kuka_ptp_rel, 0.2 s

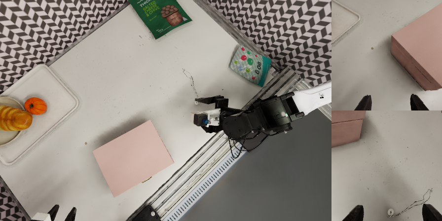R joints 67 36 26 -38 31 -1, 162 -150 134, 69 31 -65, 66 -64 40, 63. L joints 49 74 60 -87 51 105, 208 346 196, 50 -60 -62, -76 -64 0, 43. Camera 155 17 752, 13 -13 -98, -67 -74 1

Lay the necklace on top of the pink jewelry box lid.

R: PTP_REL {A1 -10.57, A2 -1.62, A3 0.08, A4 -1.59, A5 -6.75, A6 -0.07}
R: GRIP(61.8)
L: GRIP(43.9)
